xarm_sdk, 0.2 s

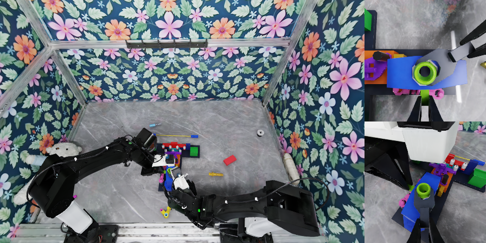R 181 -30 99, 78 39 -50, 44 -90 -2, 11. L 237 37 83, -4 -50 -86, -100 7 1, 10. Camera -119 -67 883, 62 1 -78, 0 -100 -1
right.set_servo_cartesian([181.1, -30.2, 99.1, -178.1, -60.2, 24.3])
right.set_gripper_position(100)
left.set_servo_cartesian([237.2, 37.4, 83.1, 179.5, -30.2, -94.0])
left.set_gripper_position(92)

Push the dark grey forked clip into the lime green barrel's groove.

right.set_servo_cartesian([192.0, -24.2, 107.6, -175.9, -61.7, 21.4])
right.set_gripper_position(2)
left.set_servo_cartesian([236.9, 37.5, 83.0, 179.5, -30.2, -94.0])
left.set_gripper_position(0)
